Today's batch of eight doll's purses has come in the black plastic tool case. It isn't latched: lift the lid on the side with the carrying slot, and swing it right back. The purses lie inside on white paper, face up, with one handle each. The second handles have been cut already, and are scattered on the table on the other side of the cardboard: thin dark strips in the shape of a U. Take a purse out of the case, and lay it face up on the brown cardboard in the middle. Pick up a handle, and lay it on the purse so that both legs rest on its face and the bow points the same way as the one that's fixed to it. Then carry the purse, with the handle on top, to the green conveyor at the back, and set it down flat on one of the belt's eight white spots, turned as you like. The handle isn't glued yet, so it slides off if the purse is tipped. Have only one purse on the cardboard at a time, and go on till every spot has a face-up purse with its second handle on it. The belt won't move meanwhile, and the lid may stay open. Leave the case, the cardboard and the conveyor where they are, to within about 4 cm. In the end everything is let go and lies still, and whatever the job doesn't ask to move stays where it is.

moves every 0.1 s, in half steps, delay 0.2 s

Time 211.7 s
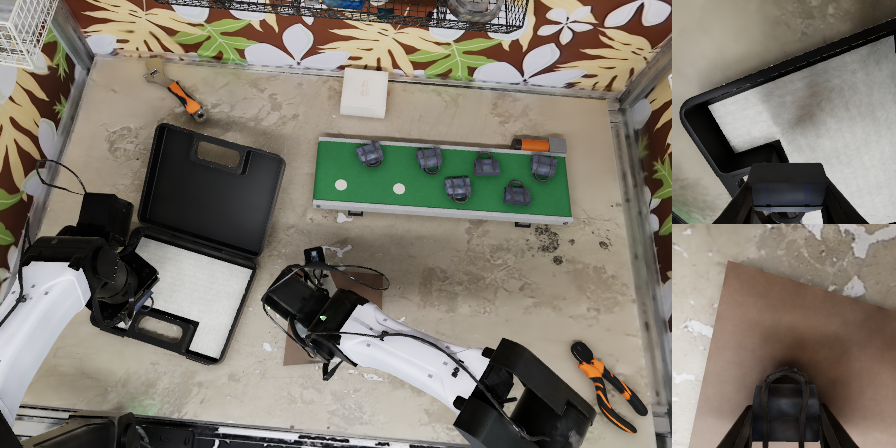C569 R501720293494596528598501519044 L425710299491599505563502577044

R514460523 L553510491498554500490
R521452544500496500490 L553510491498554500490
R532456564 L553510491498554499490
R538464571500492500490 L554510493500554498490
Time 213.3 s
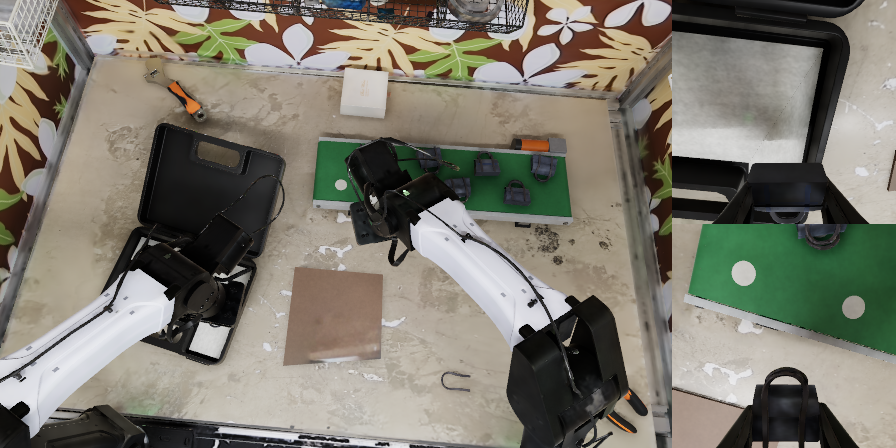C569 R524702331493595531598500522044 L459711294499600508597503478044

R533526568492484500490 L563504505501556498490
R532526566492484502490 L564506503501556498490
R528536557492486502490 L564508501501556498490
R522548550490486502490 L566510501500556498490
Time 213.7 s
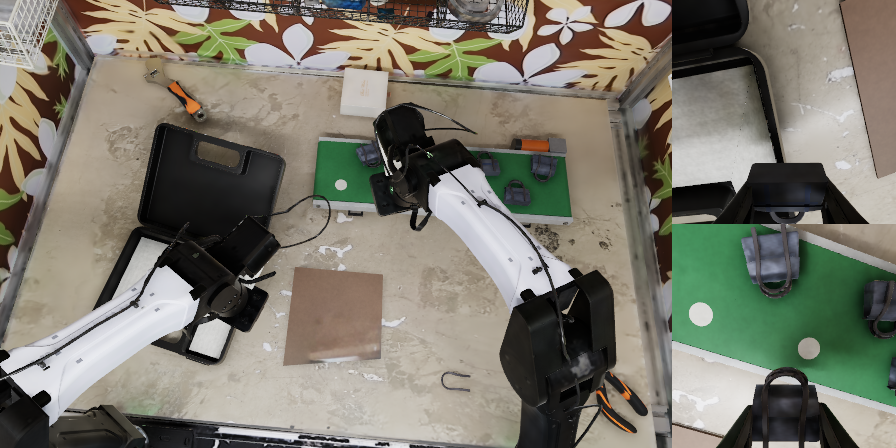C569 R532702343493595530597499525044 L468711295501600509588503452044

R511558528490488502490 L564510503499556496490
R497560513490488502490 L566510502499556496490
R490548500493490504490 L565512499499556496490
R487540499493492504490 L565512499499558496490
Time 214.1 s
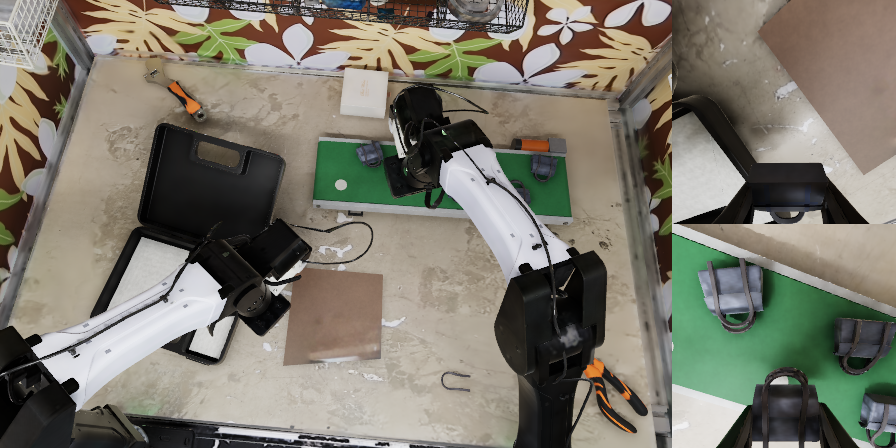C569 R537705351493595529596499527044 L477711295503600507571503430044

R487538499493494504490 L565514497499558496490
R490536500493494504490 L565514497499558496490
R489534498493494504490 L567514496500558498490
R489536498493494504490 L567514496500558498490
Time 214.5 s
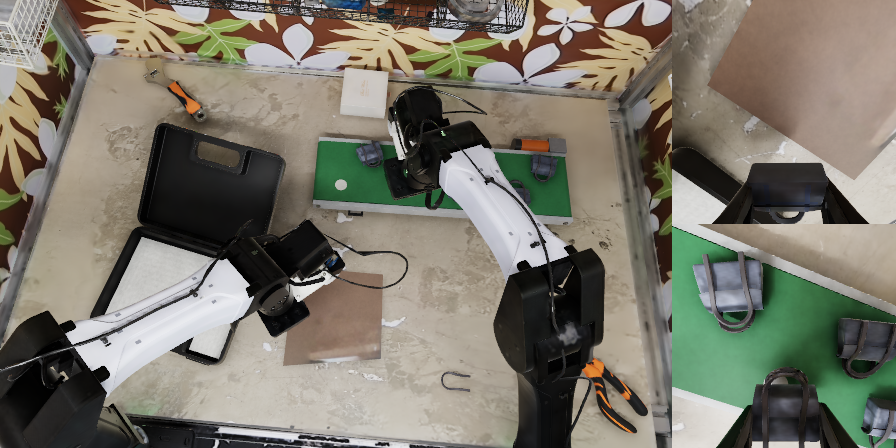C569 R537706351493596528596499528044 L485712294505600506549503413044

R492530500495496503490 L565516495500558498490
R494518501 L560516492498556499490
R496506501 L543516492496540499490
L531526491496532499490
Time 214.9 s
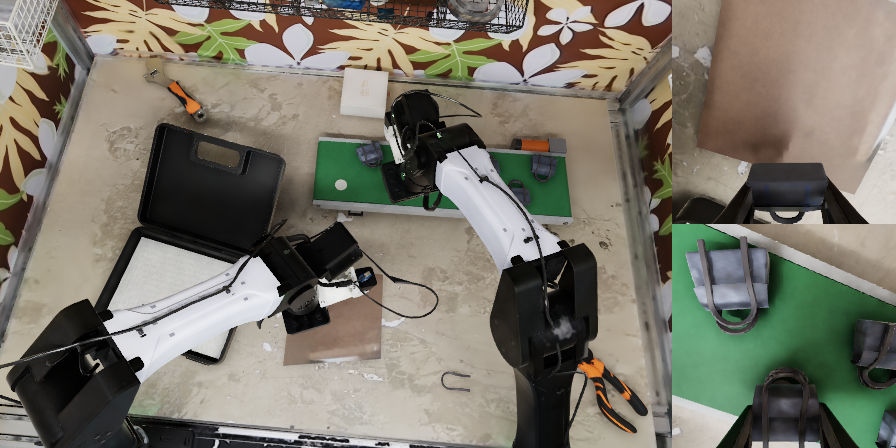C569 R536710350491596525595500530044 L495712295508600506524504403044

L522534490496524499490
L520538491496520499490
L520534491496516499490
L519530493497510497490
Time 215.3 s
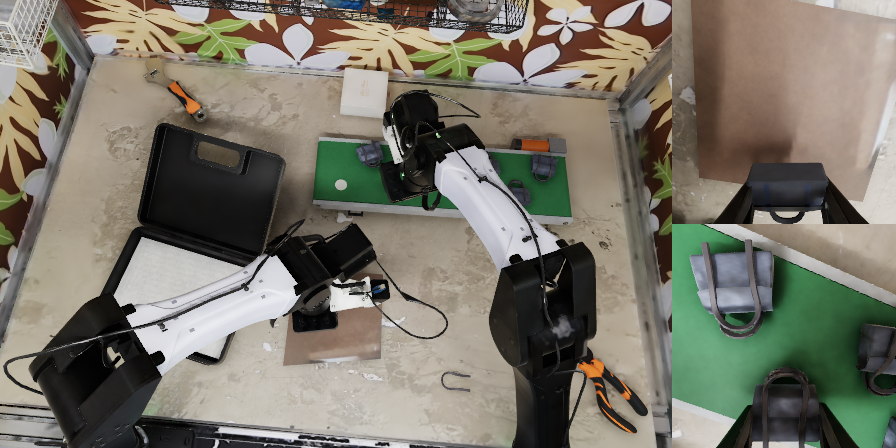C569 R535710351490596526595501531044 L499714295508600504509503400044

L515530494497506497490
L513532495497504497490
L510536491495504497490
L508540490496504499490
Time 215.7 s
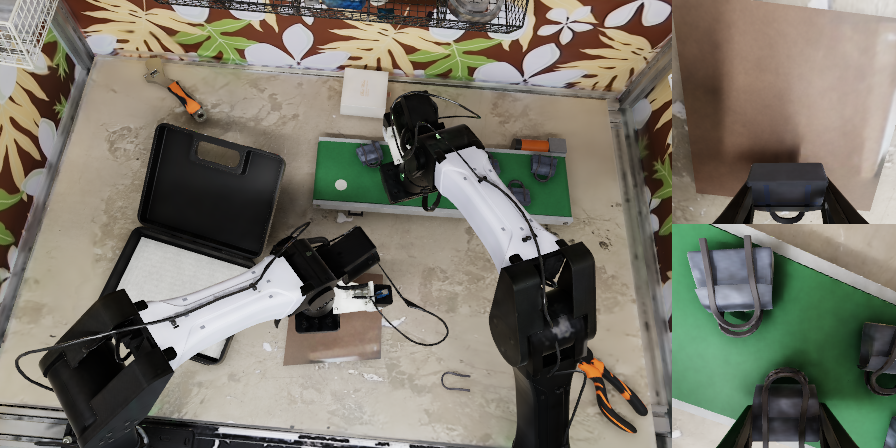C569 R535711351490596525595501531044 L500716295508600504505503400044

L505540488494504499490
L503534489
L503528487
L503524487
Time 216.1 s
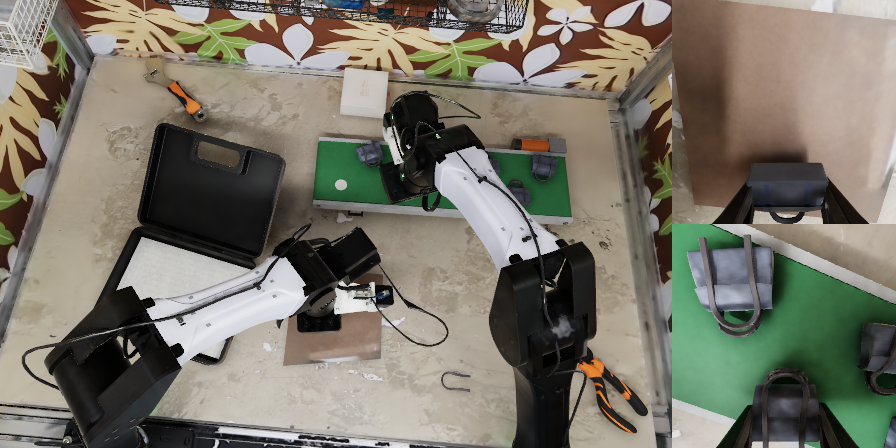C569 R535711351490596525595501531044 L501719295508600504504503400044

L501524487
L501524487
L502522489
L502514493
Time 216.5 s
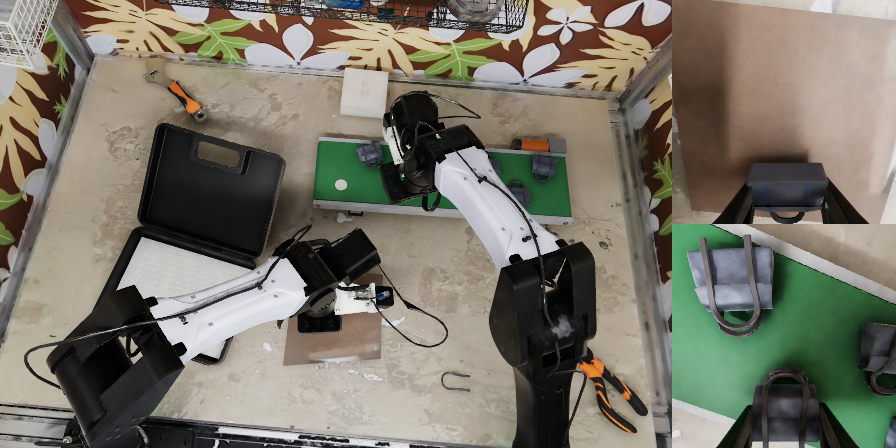C569 R535711351490596525595501531044 L501720295509600503503503400044

L503504497
hold
hold
hold
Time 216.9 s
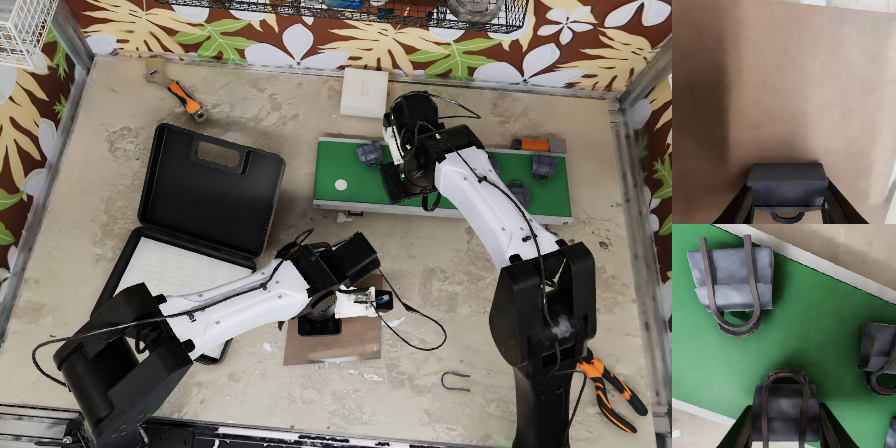C569 R535711351490596525595501531044 L501722294509600501503501400044

hold
R500504500 L500500500500498500525
R500510500 L500498500500498500525
R500510502 L500498500500500500516
R499508504
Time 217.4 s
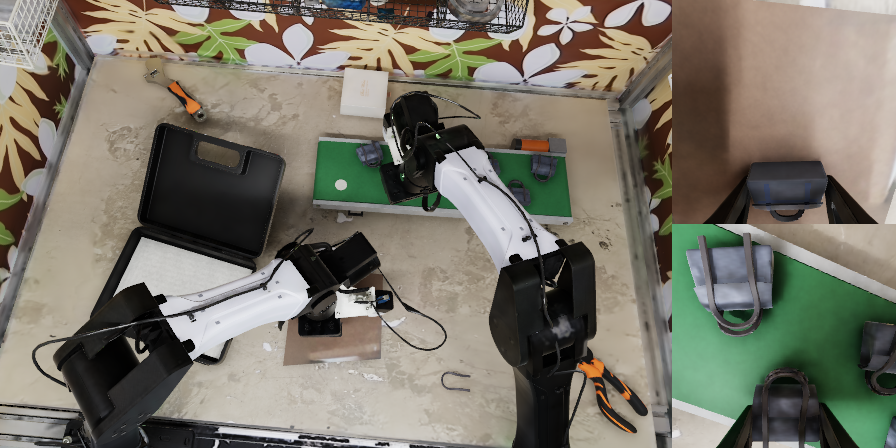C569 R535711350491596525595501531044 L501722294509600501503501400060

R499508504502500500514 L500482500
R499508504 L500464500
R499504504502500500520 L490442502502496500500
R498498507502500501511 L483422504503492497500
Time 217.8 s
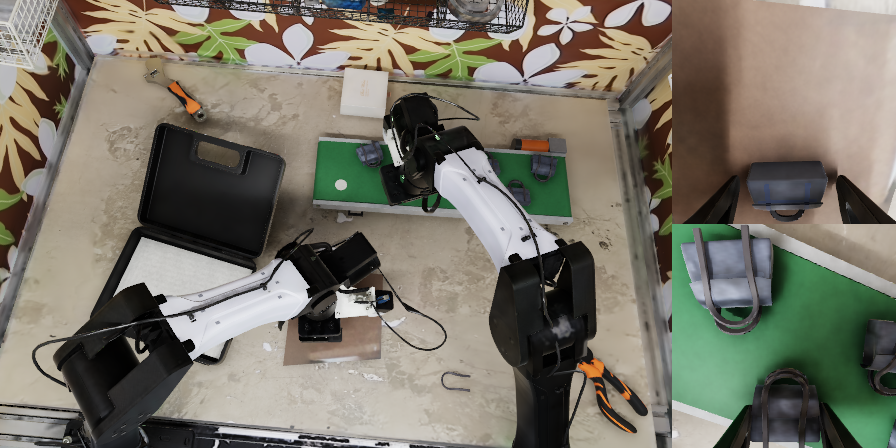C569 R536712350491596525595501531052 L501722294509600501503501400068

R499480504502500501506 L459426508505482495500
R499462504 L437440511504474493500
R502438491500494500500 L416466510503466495493
R505418480502490500500 L407484506500464498493
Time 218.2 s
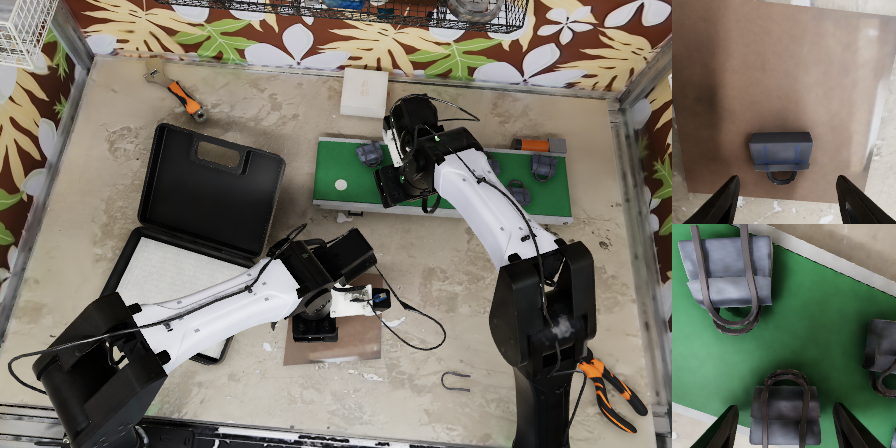C569 R536712350491596525595501531067 L498714293510600502505501400068

R513432452500480500500 L413488507501464496489
R518444428500470500500 L420484511502466493493
R522464410498464500500 L423480512504466493500
R518480413498460500500 L425480514506466492500
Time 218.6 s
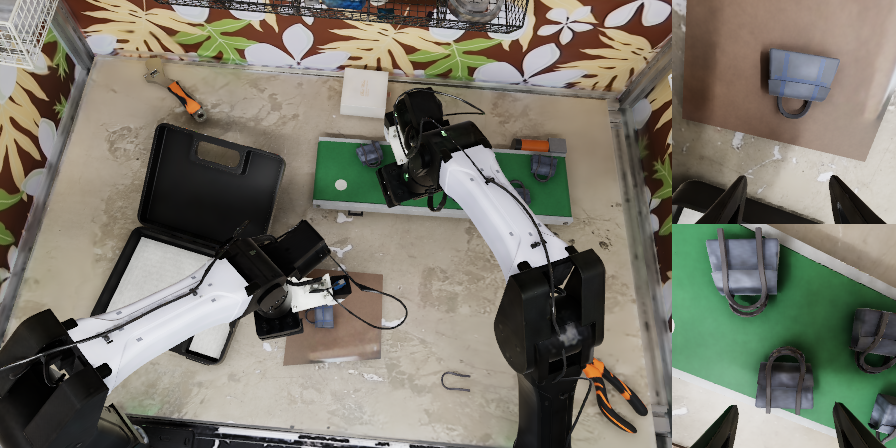C569 R537705346491597523594500535067 L483713293509600502522500402056

R514490421500458502493 L425480512506466492500
R513494425503458503493 L423480512506466492500
R511496425505458503486 L423478512506466492500
R511494427505458505486 L422480511505466495500
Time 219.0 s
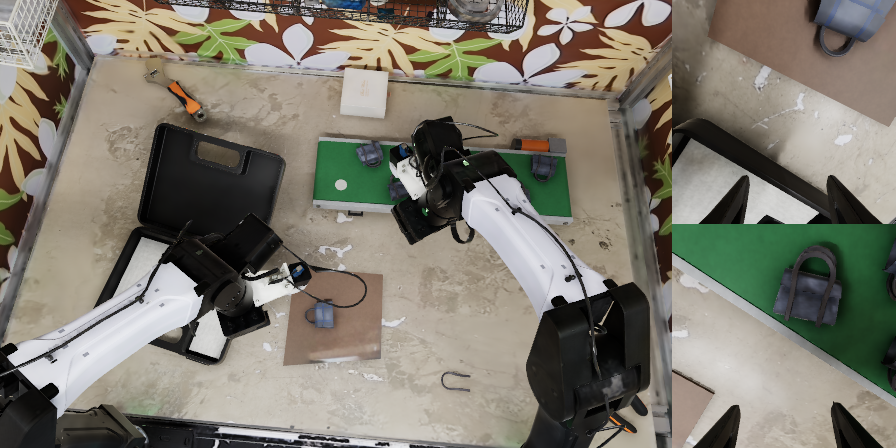C569 R542705330489598516586501551063 L469711294510599505538501408055

R510496430505458505490 L421480507505468495500
R510498430505458505500 L418482503503470495500
R511502427503458503500 L418482499501470496500
R511504425503458503500 L418482499501472498500
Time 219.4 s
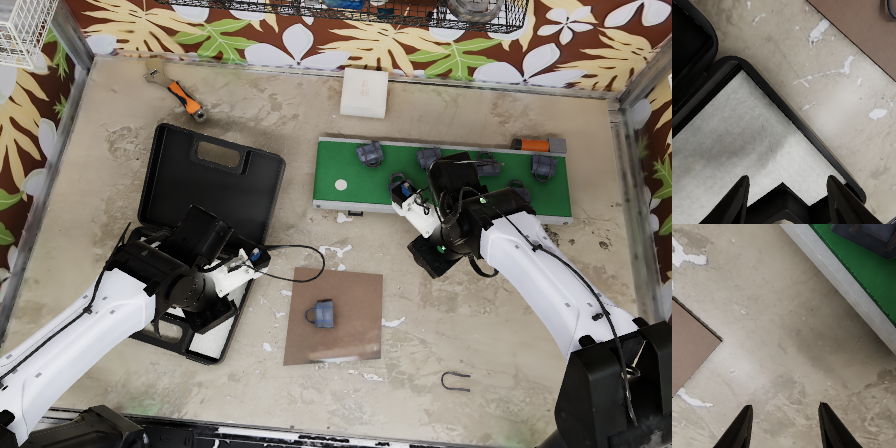C569 R546707316487598513575502566047 L457709296512599510555502416055

R510504423502458501500 L419484499501474498500
R510506421502458501500 L419486497503474497500
R512506421502458501500 L423486496503476497500
R510508421500458502500 L427486495503478497500
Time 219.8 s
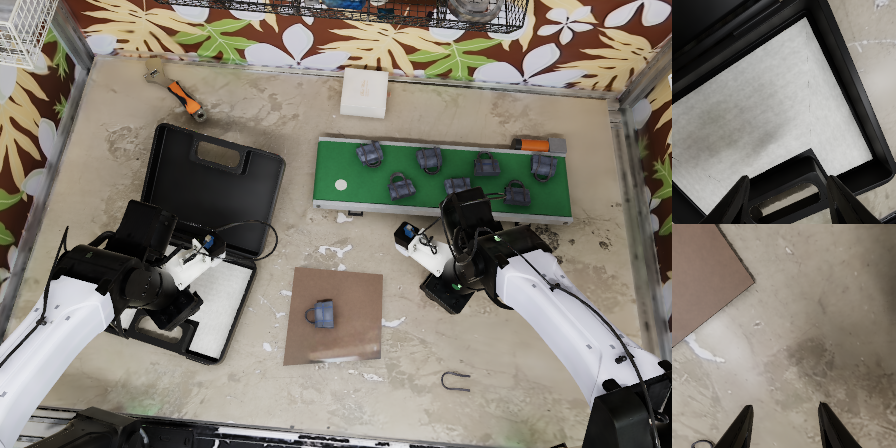C569 R549709302486599509561502579047 L443707297511599513570502428055

R509508420500458502500 L454488497501488498500
R509510418500458502500 L478492495
R510510415499456502500 L497494495
R510512415499456502500 L501494496
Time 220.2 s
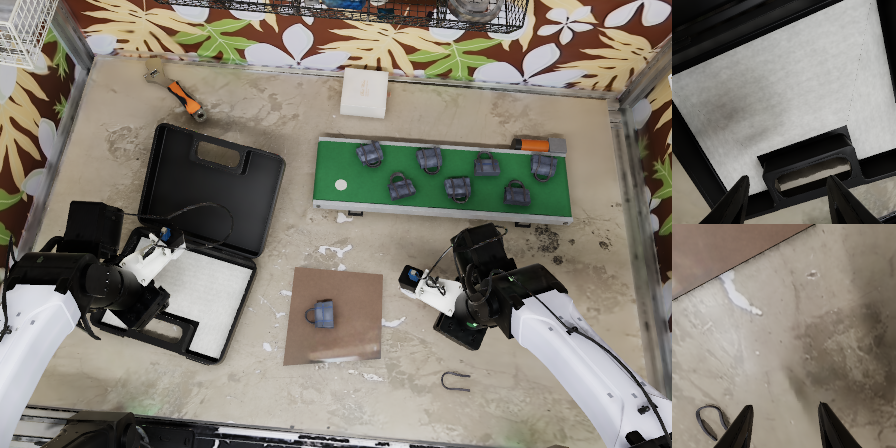C569 R553712289486599506546501589047 L432705298510598515579501438055

R510512415498458500500 L500494498
R509512418496462501500 L500494498
R506510431496468501500 L500494498
R504516448494474501500 L500496500
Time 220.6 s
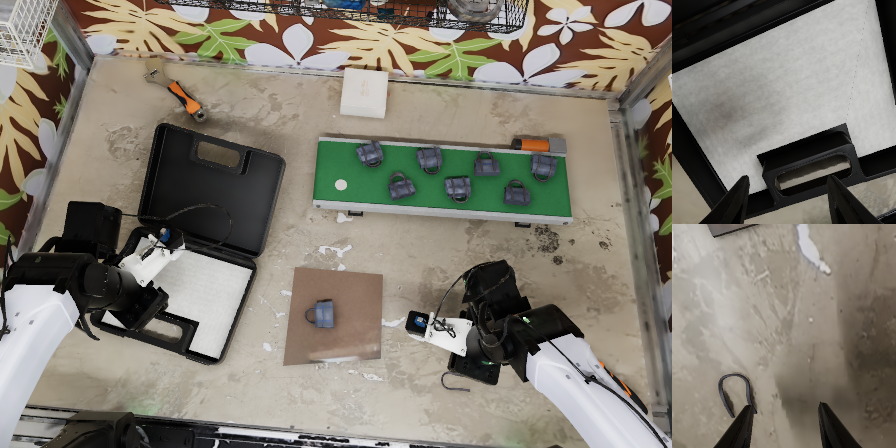C569 R557714277486599505529500596047 L432705297511598515578501437055

R500522457494478501500
R497524464494482501500
R494518475497486503500
R491512488499490502500
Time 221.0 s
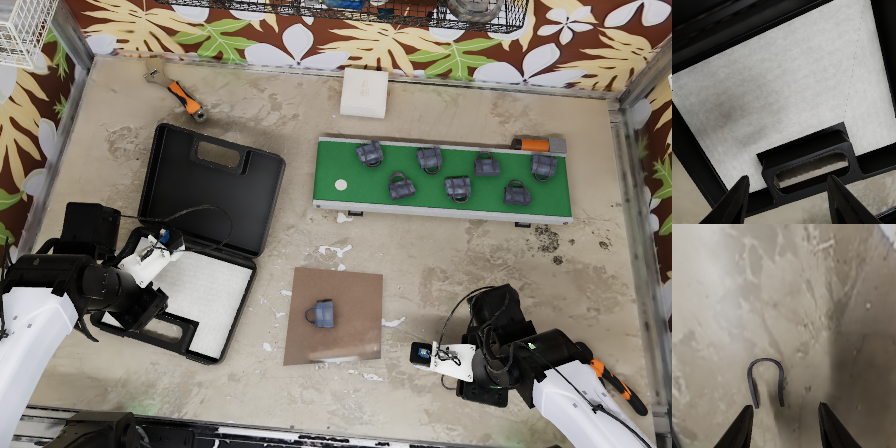C569 R559718269487599501519501598047 L432705297511598515578501437055

R490512494499492504500
R490514494499494504500
R492518492497494503500
R492520492497494503500
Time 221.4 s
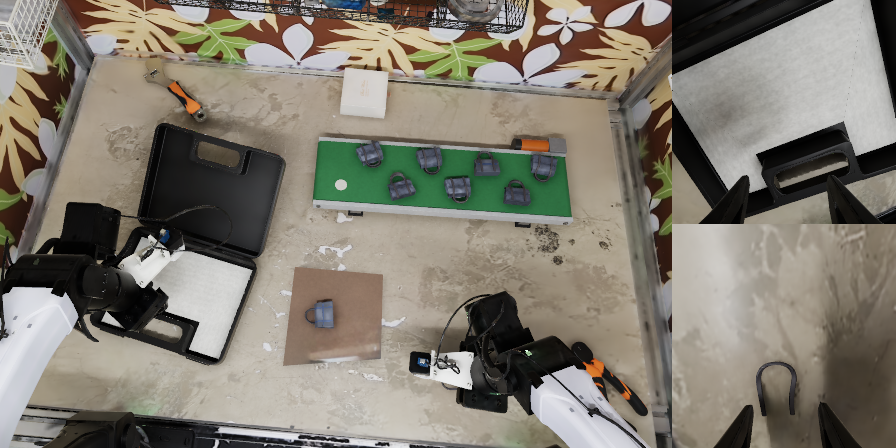C569 R559720268487599502516501599047 L432705297511598515578501437055

R492516494497494503500
R492510494497496503500
R492504494497496503500
R492502492497496503500
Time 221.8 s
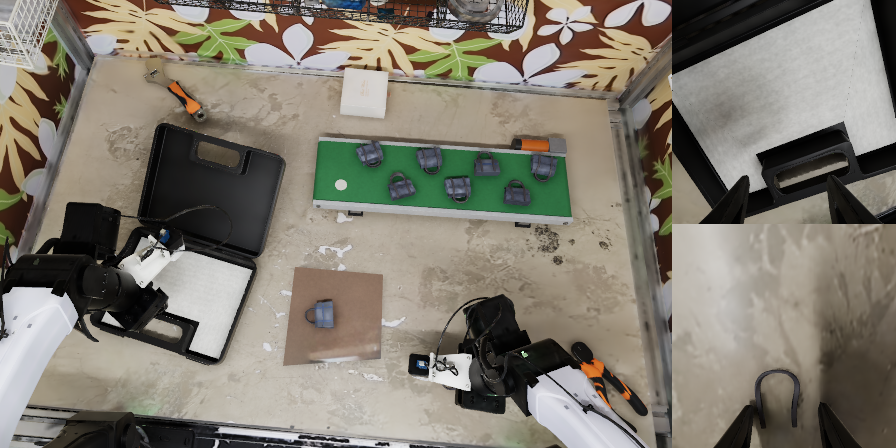C569 R559723268487599502515500599047 L432705297511598515578501437055

R493502489497496503500
R493502489495496503500
R494502491495496503500
R494500493
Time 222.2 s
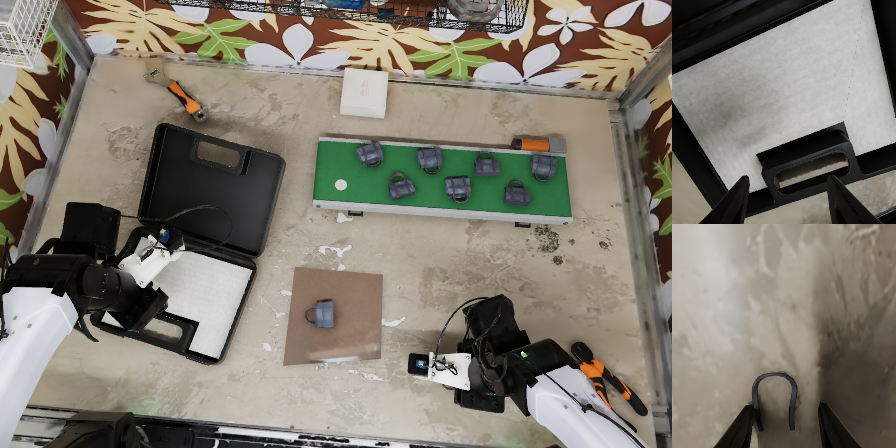C569 R559723268487599502515500599047 L432705297511598515578501437055

R497500495
R497500495
R497500495
R499500496
